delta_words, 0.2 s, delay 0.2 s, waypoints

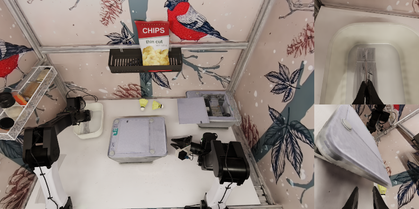R 77 789 443, -92 11 37, 12 -83 55, 20. L -456 829 652, -11 77 63, 99 0 16, 2. Camera 900, -1 74 67, 100 1 0

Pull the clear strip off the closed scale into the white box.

R left 3 near 8 tipaway 5 ccw 4 close 1 L down 3 near 1 tipaway 0 close 2
